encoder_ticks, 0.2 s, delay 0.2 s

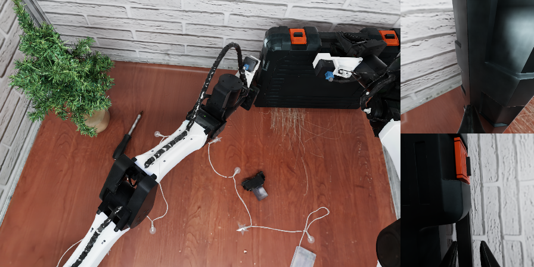R joints -6 126 109 8 -33 -88, 649 -281 279, 88 46 -14, 18 -5 98, 28. L joints -33 157 135 6 -2 -1, 630 -99 121, 82 -50 -27, -52 -86 1, 0. Camera 150 3 757, 41 5 -91, 11 -99 0
1981,3481,3286,2138,1667,1047,28,1672,3834,3587,2122,2027,2037,0

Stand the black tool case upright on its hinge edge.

1994,3506,3292,2169,1756,1008,23,1669,3835,3591,2130,2043,2049,0
